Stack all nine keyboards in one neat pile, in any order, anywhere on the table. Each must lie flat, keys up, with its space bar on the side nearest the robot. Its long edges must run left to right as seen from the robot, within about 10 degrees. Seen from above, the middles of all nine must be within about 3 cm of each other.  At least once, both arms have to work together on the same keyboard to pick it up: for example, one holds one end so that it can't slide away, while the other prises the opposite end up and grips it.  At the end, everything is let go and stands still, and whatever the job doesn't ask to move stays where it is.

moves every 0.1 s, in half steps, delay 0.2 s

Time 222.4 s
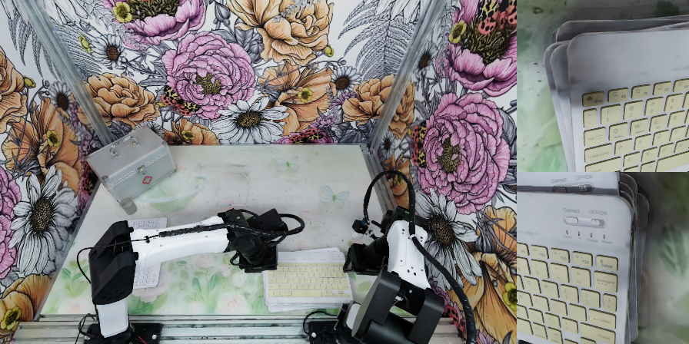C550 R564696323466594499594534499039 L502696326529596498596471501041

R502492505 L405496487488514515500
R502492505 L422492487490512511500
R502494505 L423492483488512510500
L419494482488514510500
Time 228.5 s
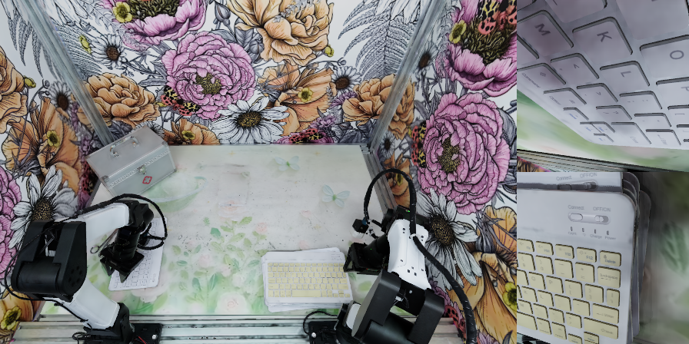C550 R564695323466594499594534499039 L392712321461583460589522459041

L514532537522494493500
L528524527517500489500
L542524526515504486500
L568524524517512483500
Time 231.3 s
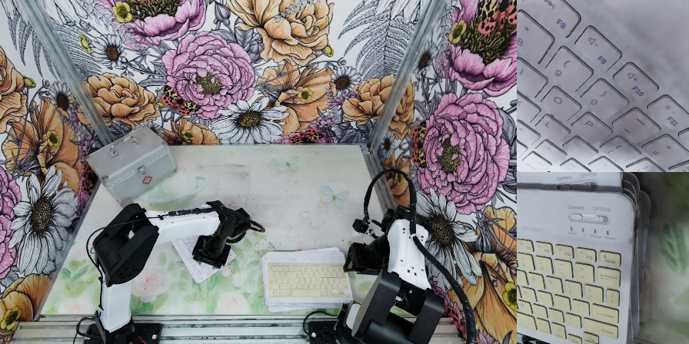C550 R564695323466594499594534499039 L458716336472596492594526476040

L521506514506502496500
L522488514506500494500
L524470517507500492500
L524444517507500492500
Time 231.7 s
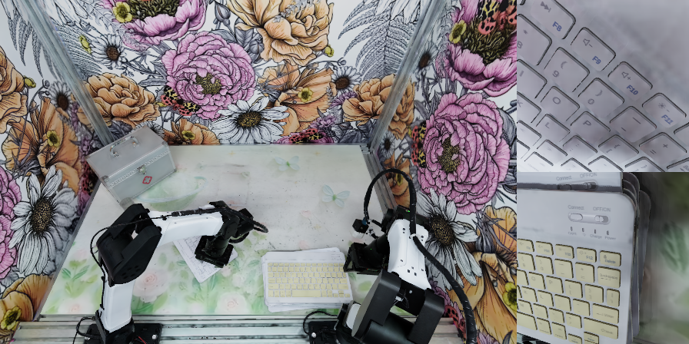C550 R564695323466594499594534499039 L459715336470595493593527476040

L519426513506500494500
L513438507504500495500
L508454503504500495500
L504468501504500495500
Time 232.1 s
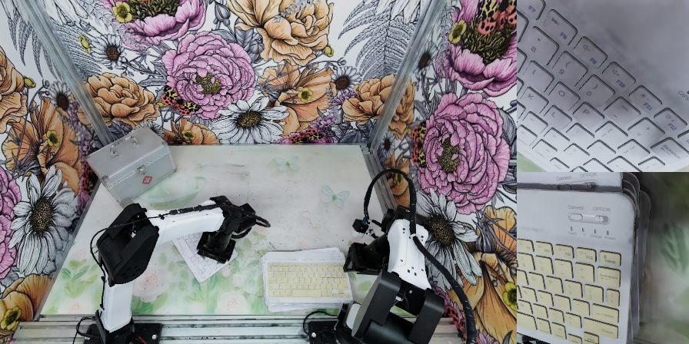C550 R564695323466594499594534499039 L461710338471596494593526476040

L508474503506500494500
L513474507507500492500
L514474509508500490500
L512478508507500492500
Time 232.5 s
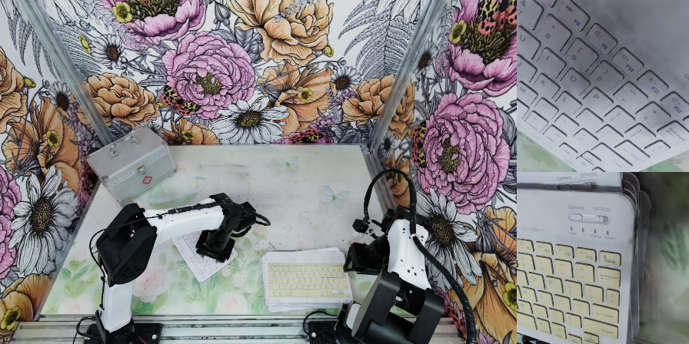C550 R564695323466594499594534499039 L460708338470595493593528475040

L511484506506500494500
L505494504
hold
hold
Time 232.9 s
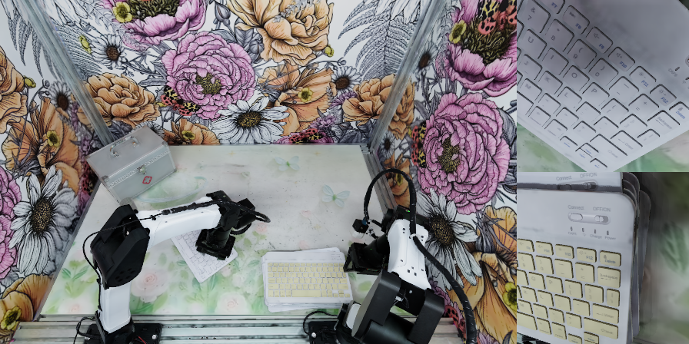C550 R564695323466594499594534499039 L462705338473596496594525476040

hold
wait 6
R476496502500504500500 L494500511498504495500
R454492505500510500500 L486496521496508492500
R428488506500516500500 L477494528494514487500
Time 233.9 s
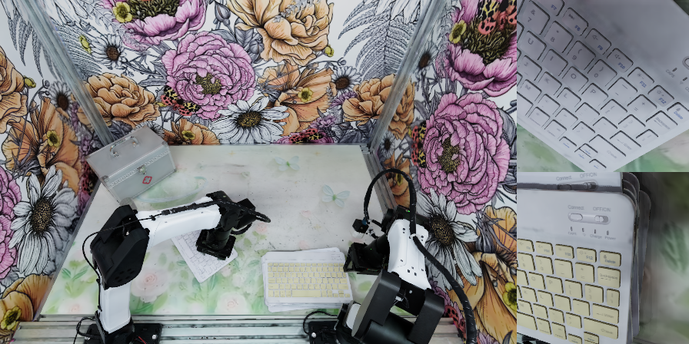C550 R564695324466594499594534499039 L462705339474596497594525476040

R413488505499524502500 L471492532491518484500
R432496501498526506500 L478496520490518488500
R433500504495530507500 L483500517490520488500
R430500507496534505500 L483502517488522485500
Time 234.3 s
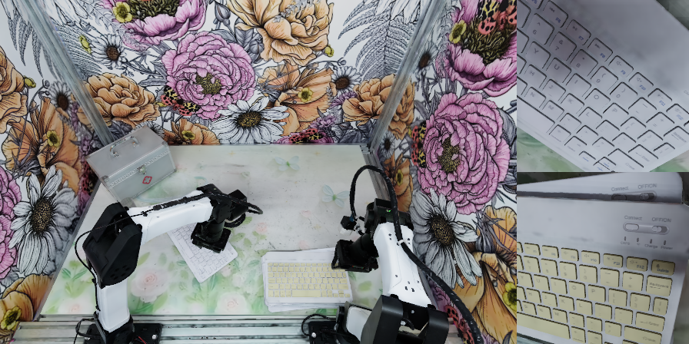C550 R552692325469595501595531499039 L458703345479598497594520473040

R412500509498530506500 L479500522487524483500
R411500511498534506500 L473498527488522481500
R412502513498540506500 L475498527488524481500
R414504516499542504500 L480500527487526478500
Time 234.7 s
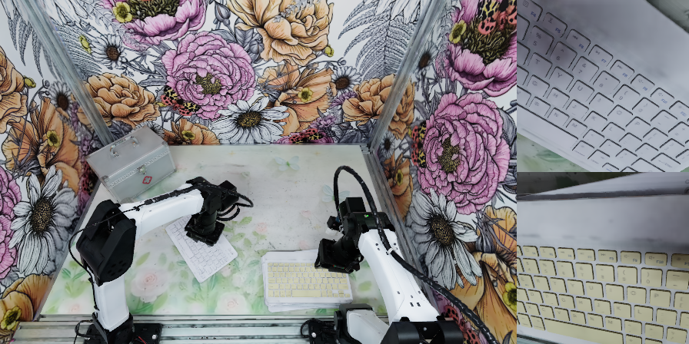C550 R540691324469595502594531490039 L453703350484599495593514466040

R415506518499542502500 L482500527487528478500
R417508523502542501500 L484498533489528477500
R436508526502538501500 L492498527490524480500
R434506531504538499500 L494500528490524480500
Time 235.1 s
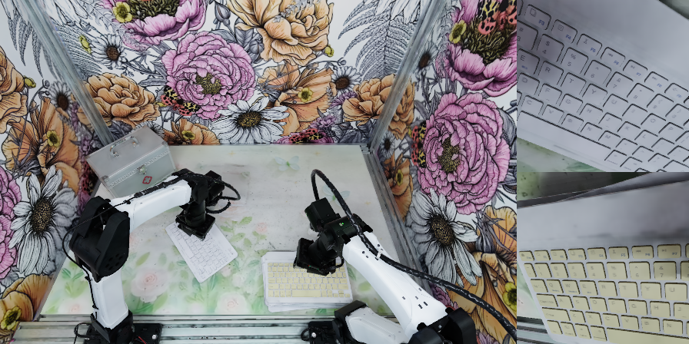C550 R525691324468595503592532478039 L447703355490599492590506457040

R427502533508536501500 L492504529488526479500
R416500534510534501500 L487508529486526480500
R411498536511534504500 L483516530484526479500
R407500539511536504500 L482520526481526481500
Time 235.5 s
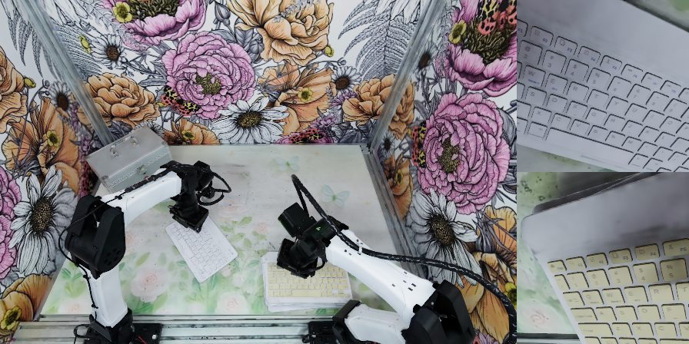C550 R514694324471596504590529467039 L444700361498600493587498450040

R404502538511536504500 L482520526482526479500
R431498533511530506500 L493518514485522484500
R433498533513528507500 L493518514485522482500
R427502531511528506500 L491518514483524481500
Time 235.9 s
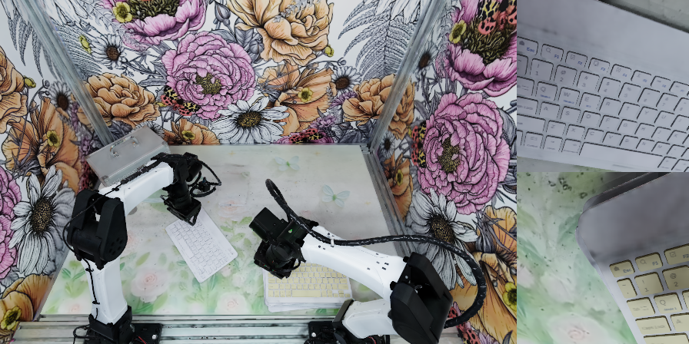C550 R500696326473596508586528457039 L439701367503599489582491443040

R409508529511528504500 L486520522482524479500
R431506526509522503500 L488520515483518481500
R433506527511524504500 L491522514483520481500
R429508528511526504500 L493522513482522479500
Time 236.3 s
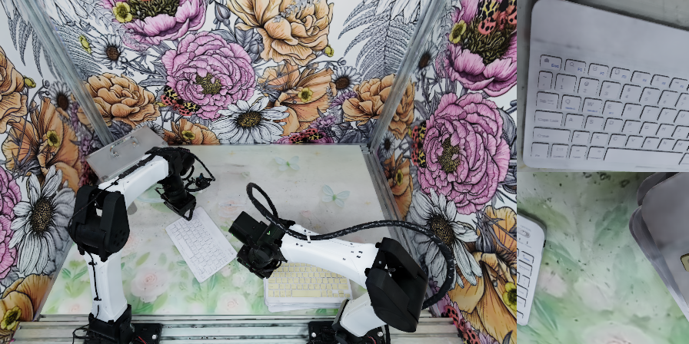C550 R490699328475596511581527449039 L435701372508599486577485438040

R412516526511528504500 L490524522483524477500
R435514521509522505500 L492524512483518481500
R439518523509524505500 L491526507484518479500
R436522524509524503500 L493526508482520479500
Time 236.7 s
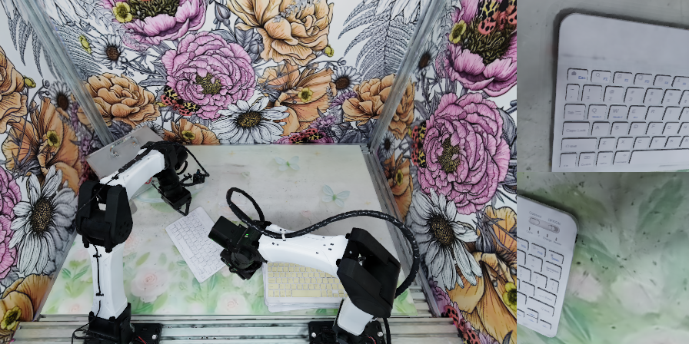C550 R479702329476596515576528441039 L432702377512598483571479433040

R422528523509524503500 L490528516483522477500
R436524519509520503500 L492528512484518479500
R464526519509516503500 L501542492483514483500
R482528519509510503500 L513548481484510486500
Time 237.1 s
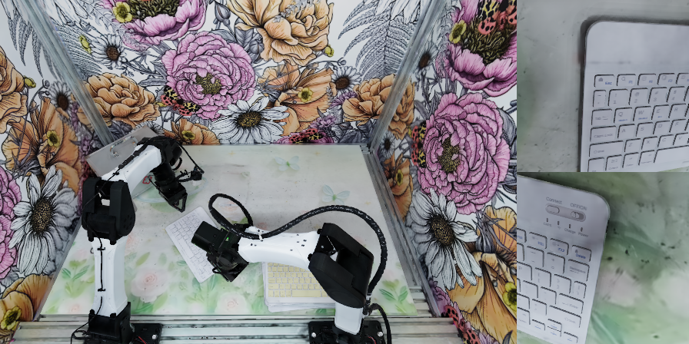C550 R469707330478596517570528435039 L428704382516597479565474428040

R489532517509506503500 L518554481486506486500
R495536515508504501500 L518556481488504487500
R500538511507504498500 L518556485490504488500
R500534511507504498500 L519552490491504488500
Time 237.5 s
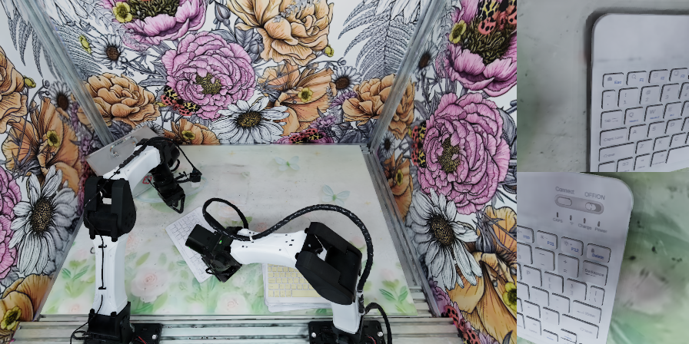C550 R467710332476595519567530433039 L428707380517596476562471427040

R502532511507502498500 L520548492491504488500
R502532511505502498500 L518548492491502488500
R503532510505502498500 L517550489491502490500
R505532510505502498500 L515550486489502490500
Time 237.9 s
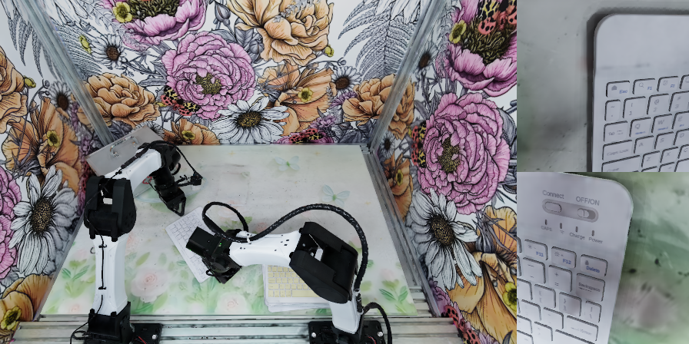C550 R466713332476595520567531433039 L428710381517596477562471427040

R506526508505502498500 L515544486489502490500
R506520508505502498500 L515538488491502490500
R506516506505502498500 L515534486491502490500
R506514506506502496500 L515530486489502490500
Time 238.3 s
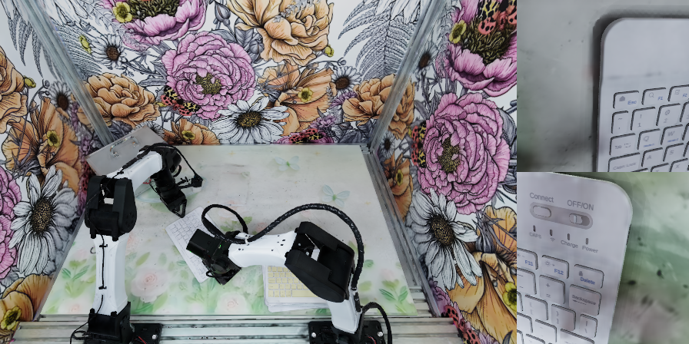C550 R466715332476595520567531433039 L428713381517596477562471427040

R509514505506502496500 L515528486489502490500
R508512507504502495500 L515526486489502490500
R507508505 L513524488491502490500
R503504503 L510514491494502494500
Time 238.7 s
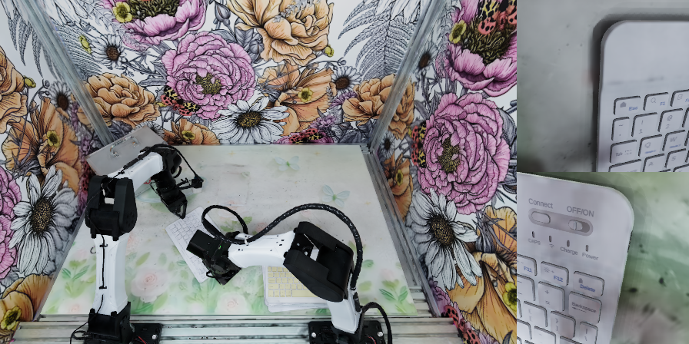C550 R467716333477595521567531433039 L429715380519595475561469427040

R501504503 L506506496
R502504501
R503504499
R503504499
